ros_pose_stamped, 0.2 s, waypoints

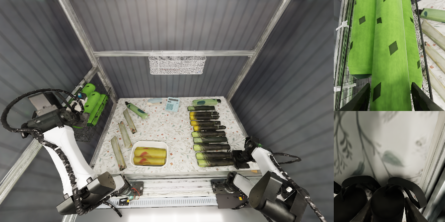R 124 -374 26, 2 5 -100, -100 1 -2, 41. L 285 494 361, 65 33 -69, -4 -88 -47, 54. Camera -53 57 795, 63 -1 -77, -2 -100 -1
right_pose: {position: {x: 0.1236, y: -0.3744, z: 0.0256}, orientation: {x: -0.703, y: 0.710, z: 0.013, w: 0.025}}
right_gripper: {position: 0.0411}
left_pose: {position: {x: 0.2848, y: 0.4935, z: 0.3611}, orientation: {x: -0.912, y: 0.103, z: -0.331, w: 0.218}}
left_gripper: {position: 0.0541}

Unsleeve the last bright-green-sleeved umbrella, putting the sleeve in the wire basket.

right_pose: {position: {x: 0.1180, y: -0.3704, z: 0.0250}, orientation: {x: -0.703, y: 0.711, z: 0.028, w: 0.022}}
right_gripper: {position: 0.0000}
left_pose: {position: {x: 0.2796, y: 0.4993, z: 0.3553}, orientation: {x: -0.920, y: 0.090, z: -0.312, w: 0.222}}
left_gripper: {position: 0.0136}
